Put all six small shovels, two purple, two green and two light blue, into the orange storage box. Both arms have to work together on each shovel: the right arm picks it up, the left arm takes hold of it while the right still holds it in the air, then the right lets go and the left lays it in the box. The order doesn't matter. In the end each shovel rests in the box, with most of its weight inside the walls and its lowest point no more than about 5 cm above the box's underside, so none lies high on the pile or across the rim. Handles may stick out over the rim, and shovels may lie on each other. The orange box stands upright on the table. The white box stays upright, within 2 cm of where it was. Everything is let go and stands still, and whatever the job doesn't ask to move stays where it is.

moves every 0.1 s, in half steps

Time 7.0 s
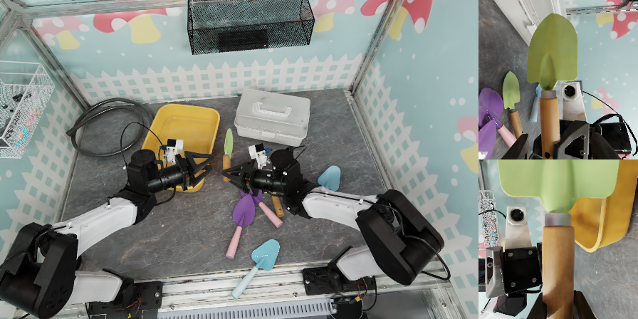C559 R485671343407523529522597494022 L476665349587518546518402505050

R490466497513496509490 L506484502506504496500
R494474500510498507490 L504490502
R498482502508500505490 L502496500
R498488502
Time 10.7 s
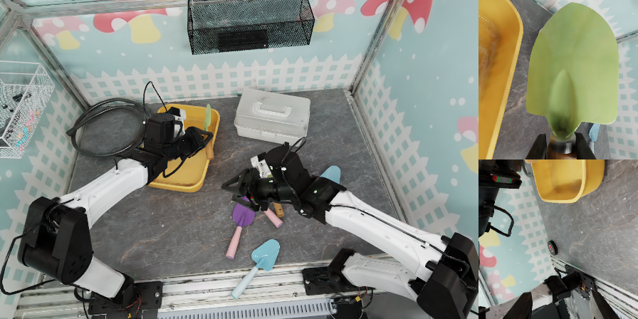C559 R489661322418555516550583475049 L471668375558553562568427498022

R528604398454516386500 L425576537489510597490
R535614400465518377500 L424576530485514597490
R545618409483516372500 L424570528481520595490
R548610419499514374500 L424566528477524593490
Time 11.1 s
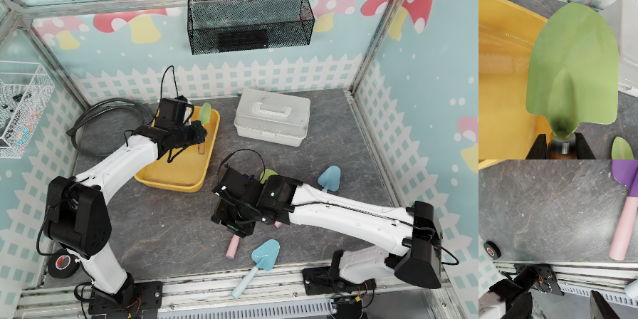C559 R484672303456590505585544470049 L464675384533575557593463496022

R555602438514512387500 L428564521476526582490
R558592454523510399500 L429564513472524574490
R562574476522510425500 L436558501476518554490
R559558492518512447500 L444548498481512537490
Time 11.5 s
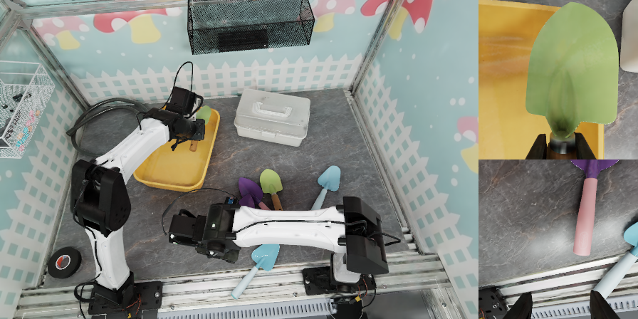C559 R485684293493599512597509476049 L458683390513586549599492487022

R554536506512514467500 L457532489486508521490
R545524513510514475500 L469516492491504513490
R543524513506512476500 L480506493493504508490
R541524509504510478500 L484506493494502506490
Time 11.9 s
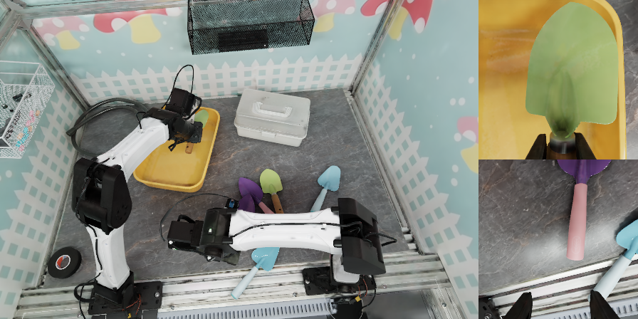C559 R486685293496599515596507475049 L455685390509588546599497485022

R539524509504510478500 L486506495496502506490
R540524507504510478500 L486506495496500504490
R538522507501508480500 L486506495
R530518504501504484500 L490504497
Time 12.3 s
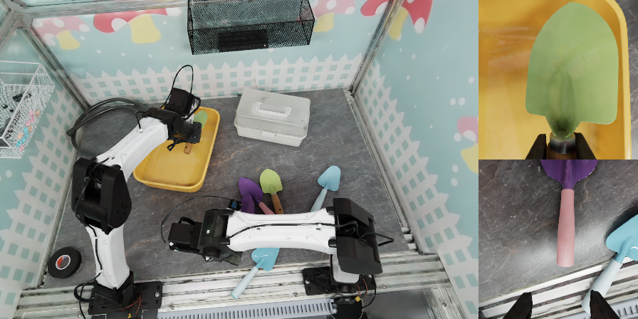C559 R489687294504599516596501472049 L453685389508589545599498485022

R518508501501502492500 L494504498
R506502500
hold
hold
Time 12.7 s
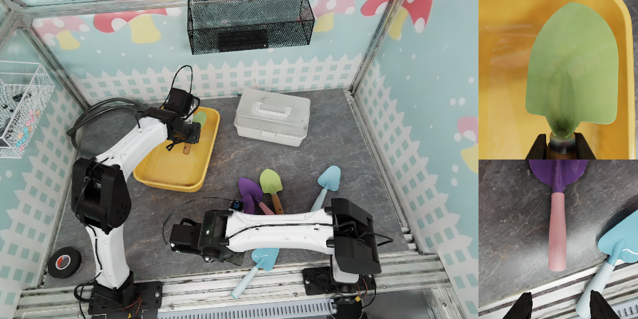C559 R491687294507598517596499471049 L453686389508589544599499485022

hold
R499536508500502500500 L501538508498502500490
R501570514 L501574514496502500490
R499596518 L501604520
R487602519500502506500 L501618518
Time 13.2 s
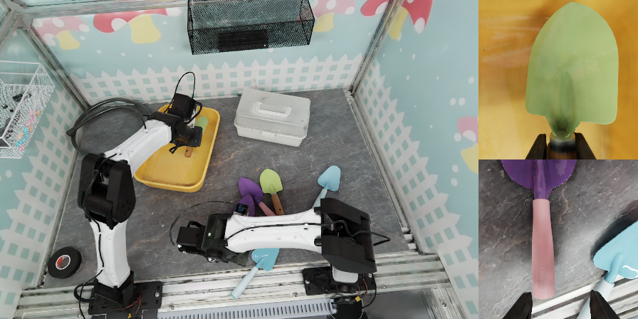C559 R495698295513598516595493469049 L453696391507591542599500485022

R475576516501500512500 L503590514
R467552512501498514500 L507554517
R467524508501496514500 L509520515506502494490
R471510506501496512500 L507506513506502494490
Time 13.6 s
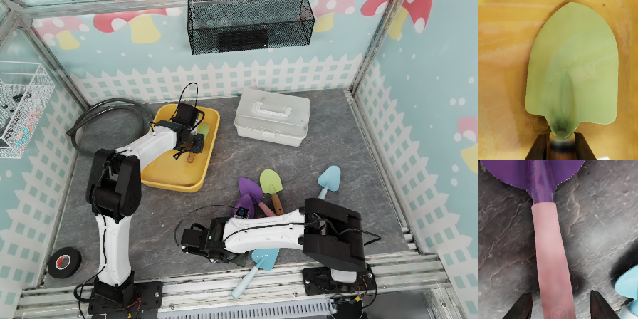C559 R494707296510598516595495468049 L453706392506591542599500485022

R480506505499496510500 L506508504
R486506503500496506500 L504510500
R488504501500496506490 L504512498
R488500501500496504490 L502512496
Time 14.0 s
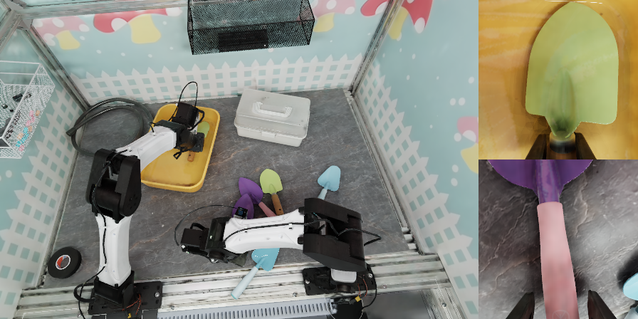C559 R493707297509598517595497468043 L453705393507590543599500485022

R490502501500496504487 L502512496
R490502501500496504492 L502512494
R490500501500496504463 L502508496498502498521
R494500500500498502466 L504504498498502500521
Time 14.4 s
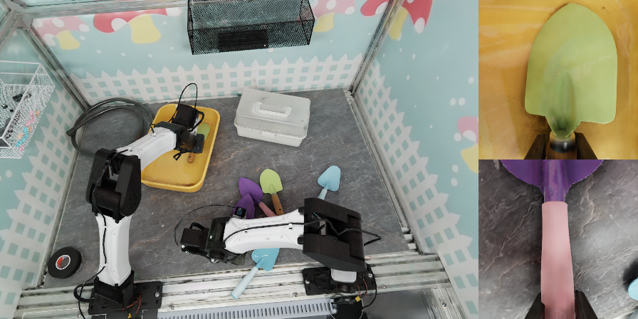C559 R492707297507598517595498469024 L453706393508590543599499484032

R498480502500498502476 L502484494500500500518
R500460502500500500476 L501468488
R499404518493504520476 L502418470500498494500
R496352532487510539490 L504368452503494488500
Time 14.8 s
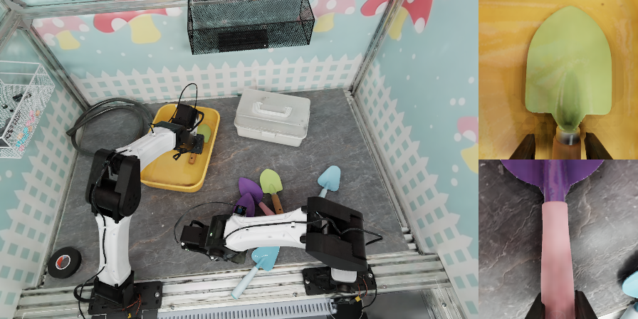C559 R493703299505599515595500468024 L453704391508591541599499484041

R492326554483514569490 L513330435513484463500
R491328564483512589490 L522318423519476439500
R489364567491504598490 L530348416516472419500
R481398567497496602490 L537378427515472409500
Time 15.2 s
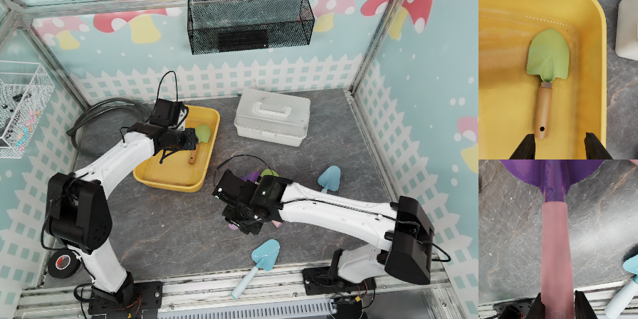C559 R495680312467594512582535455024 L454681379527582551596473492041

R463416571512486605490 L545402433509476402500
R446410580528480610490 L553408436507482398500
R436406582544476608490 L563406434506490394506
R432398583556474604490 L567402433506496390506
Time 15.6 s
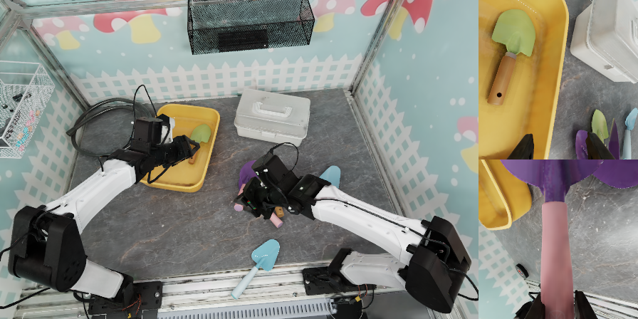C559 R495679325433572518560567456024 L460674366554563555575434503045

R430396579565474595490 L575406429502506392505
R434394577572474588490 L582412426498514394500
R439400568571476573490 L581422432499520410500
R448406558568478563490 L577428437500522424500
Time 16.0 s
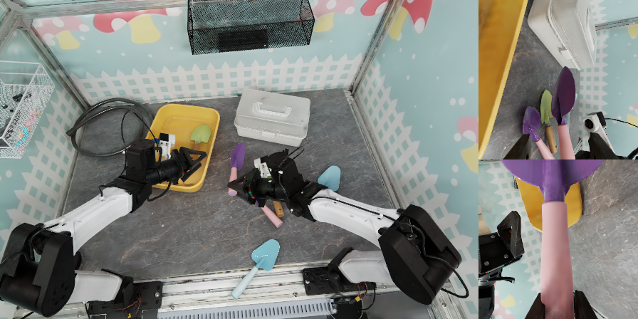C559 R489679337414544526538589474024 L469672355578536551538408507048

R457406539558482550490 L564430453504520442500
R464408525551484542490 L549436465505516458500
R473414510540486533490 L530448480506510472500
R482426503532488526490 L519464487505508482500
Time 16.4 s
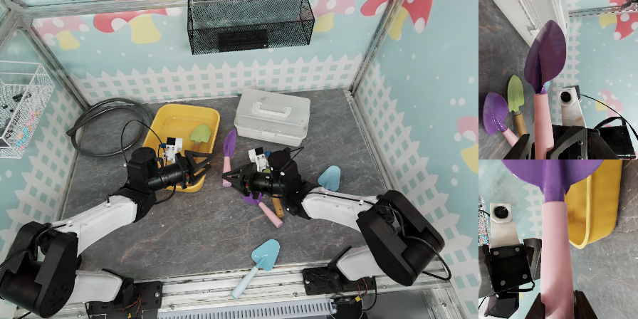C559 R485674342408528528526596489024 L475666351586520547520402504048

R488440497525490520490 L513478491503506490500
R490448495521492516490 L511486491500504494500
R490454495519492513490 L509488491
R490456495517492513490 L509488491
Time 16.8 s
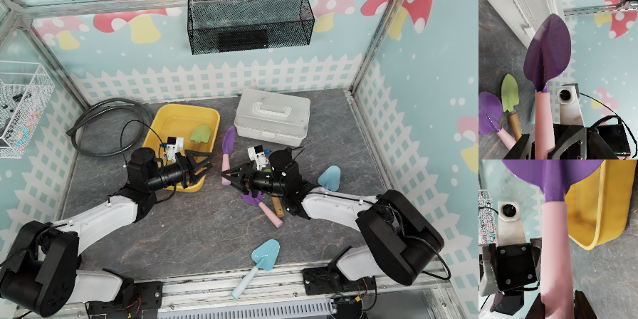C559 R485672342407525528524597492024 L476665350587518546518402504048

R492460495515492511490 L507490492
R494466496513494509490 L502490494
R496474498510496507490 L500492496
R498480500508500505490 L500494498
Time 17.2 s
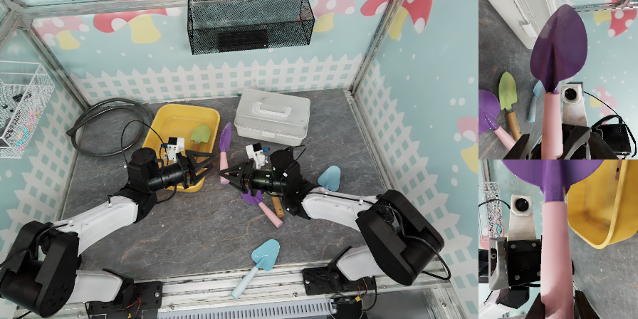C559 R484669341406520526520598498024 L477664350588517545517402504048

R500486502 L500494498
R500490502 L500494498
R500494502
hold
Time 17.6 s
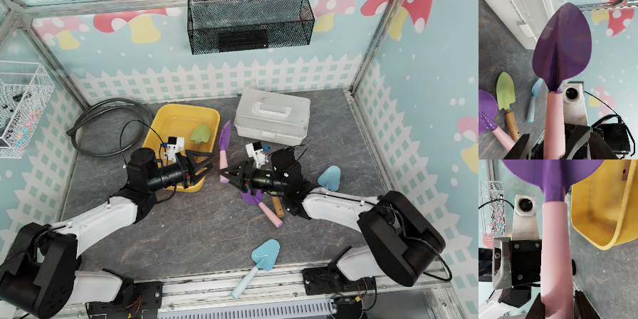C559 R484667341405518526519598500024 L477663350588516545517401503048

hold
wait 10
L519506513502498500500
L536510527504498500500
L549510542506496498500
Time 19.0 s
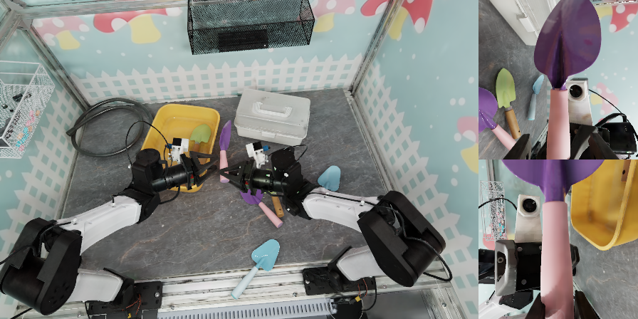C559 R484667341405519527519598499024 L481666349589518543518402504048

L550498554508492497500
L536482551512490495500
L525476542512490495500
L512478533508490497500
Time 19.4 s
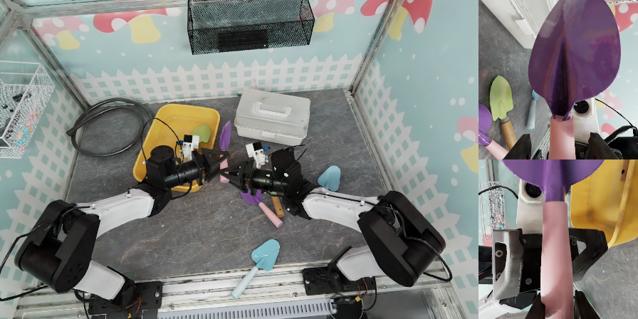C559 R484667341405519527519598499024 L487667354588517544518402502048

L506482527506492496500
L502486522504494496460
L503488520504494498460
L503490518504494498471
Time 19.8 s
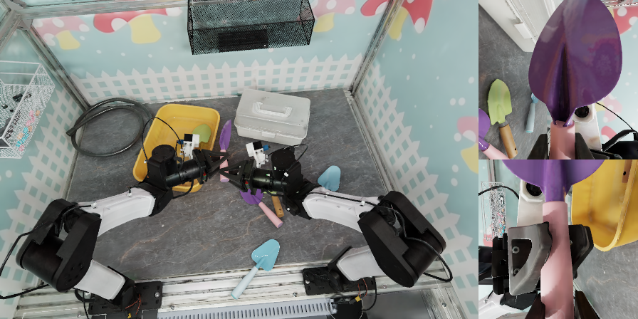C559 R484667342405518527519598500024 L487667355588517545518402502020

L501486516504496498481
L501490510502498498481
L500492504502498498481
R500504496 L498496498
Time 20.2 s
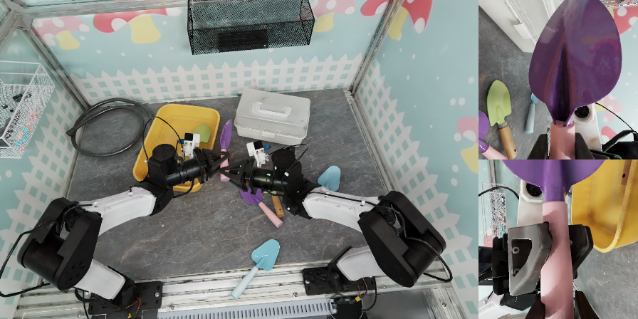C559 R484667342406518528519598500024 L488667355588517545518402502020

R500504496 L498500494
R500502498498498500526 L498500494
R500504498498498500526 L498500494
R521502491498498500522 L484502503502498502490
R541498487 L467504510502498504490
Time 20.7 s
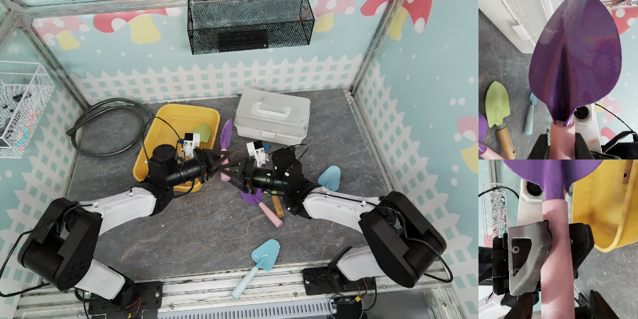C559 R485665342405517528518598501048 L487666355587516546517402501020

R574504477493508489500 L438510528506490525490
R600520473488518475500 L413516544513482545490
R611540468479526460500 L406514551517480563490
R612560472472532448500 L408510555521482576490
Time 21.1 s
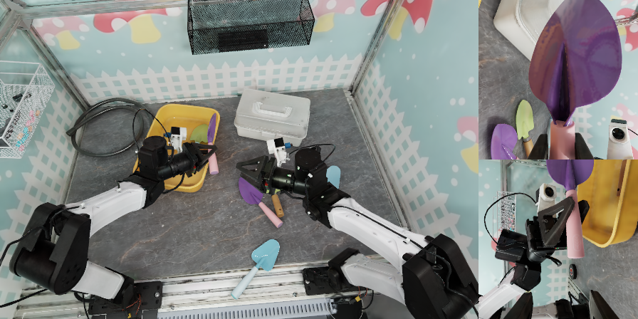C559 R499658339409521537523597502048 L476668363578529556535406499020

R616588474463538435500 L410524552516488585490
R622596479457542427500 L408542547507490591490
R636594478454542416500 L409554541501496594490
R650596473453542408500 L409566539493502598490
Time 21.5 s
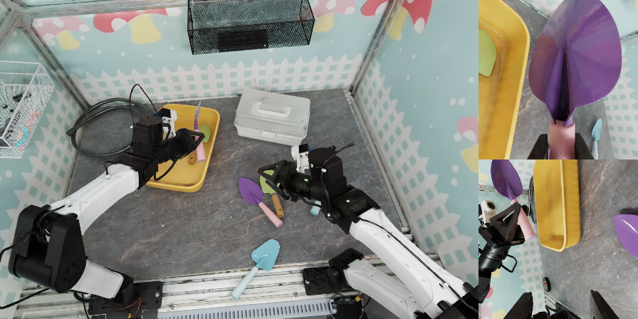C559 R516662337428550549548586483048 L464667374558550564568427494020

R661604466447538400500 L409578535485508599490
R666610454442532395500 L407578531481512599490
R664616450436524393500 L406576527475518596490
R662614446432516393500 L406572523471522594490
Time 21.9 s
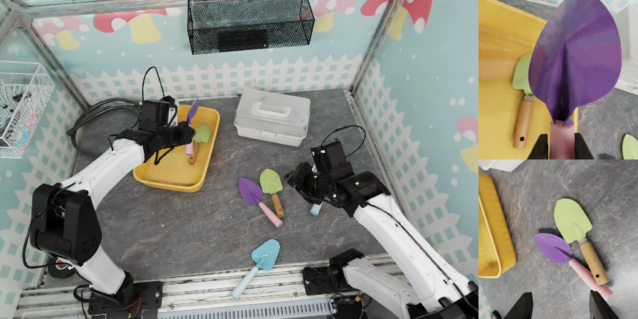C559 R537673335467584543575550458048 L454674384533573560593463493020

R646606447435508405500 L410570517468524582490
R632594450440504417500 L415570508466524574490
R602572455454500440500 L428562497472520552490
R575556463469498460500 L441550490477514534490
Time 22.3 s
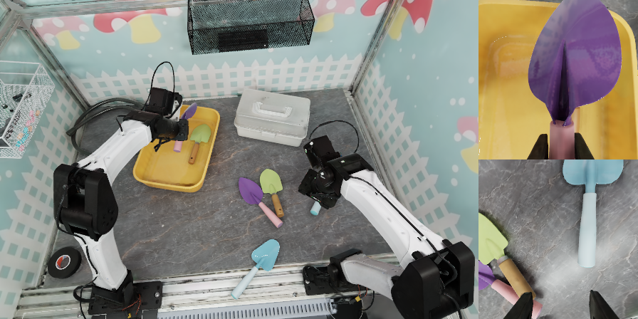C559 R553685331501598521585510448048 L445682390513586550599492486020

R550534470480498476500 L457532483482508521490
R534528470483500483500 L471516488489506513490
R526526472485500487500 L483508489491504507490
R522524472485500489500 L487508489494502506490
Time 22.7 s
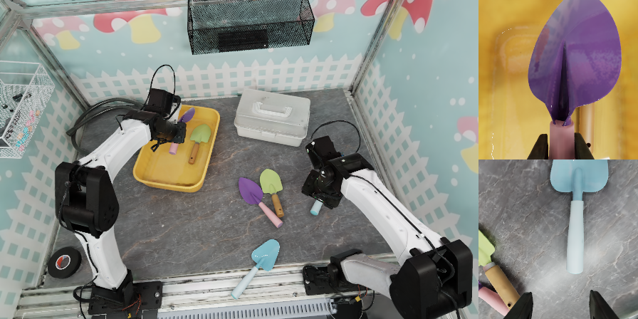C559 R556686331505598520586506449048 L442684389510588547599497484020

R520524471485502489500 L487508489494502506490
R520524471485502489500 L487506491494502504490
R518520475487502491500 L489506491494500504490
R511514481488502493500 L490504493
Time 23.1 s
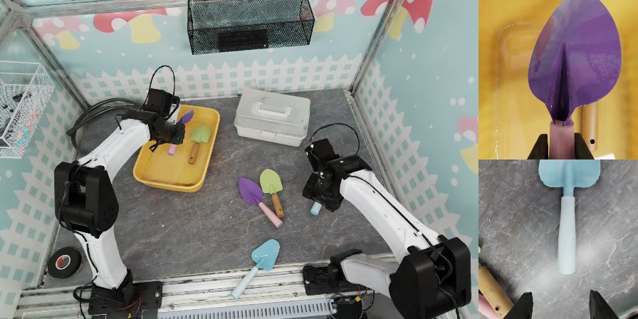C559 R557688329508598516586501449048 L441685388509589545599499483020

R507506488492502497500 L496502496
R504502494
hold
hold
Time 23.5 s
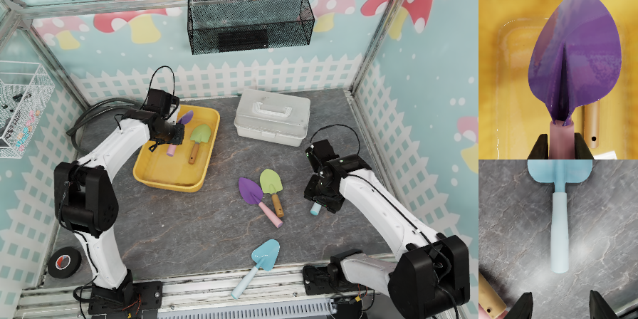C559 R559689328510599513586499448048 L441685387508589544599499483020

hold
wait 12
R502534506 L499538508
R507570511 L497574512
R511598511 L497608514
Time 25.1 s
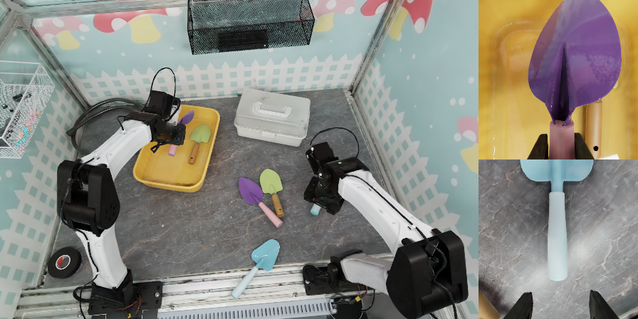C559 R560695327510599511585497448048 L441690389508589545599499483020

R509606515504500500500 L495626510
R500576522510500503500 L497594512
R496552528512500503500 L499558514
R494524528512500503500 L501522512506500496490
